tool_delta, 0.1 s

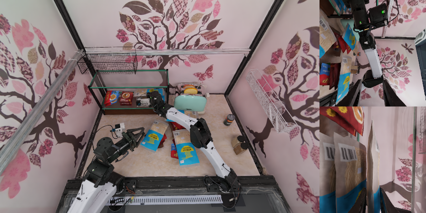R -89 680 675, -41 27 87, -2 -96 29, 24. L -95 573 311, 72 8 69, 6 -100 6, 36. Camera 883, -1 77 64, 100 1 0

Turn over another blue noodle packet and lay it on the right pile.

R494497503501501499498 L500500500500500500501
